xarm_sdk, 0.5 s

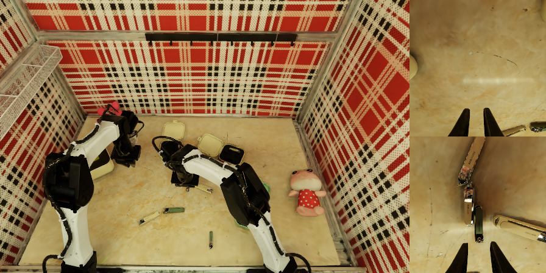R 334 6 45, 17 -1 -98, -11 -99 0, 25. L 395 236 91, -1 1 -100, -3 -100 -1, 15. Camera -121 -60 883, 64 0 -76, 0 -100 1
right.set_servo_cartesian([334.2, 5.5, 45.0, -179.8, -10.1, -6.1])
right.set_gripper_position(243)
left.set_servo_cartesian([394.5, 235.5, 90.7, -179.5, 0.3, -1.8])
left.set_gripper_position(143)

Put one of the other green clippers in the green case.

right.set_servo_cartesian([333.2, 4.0, 19.0, -180.6, -9.4, -4.7])
right.set_gripper_position(249)
left.set_gripper_position(135)
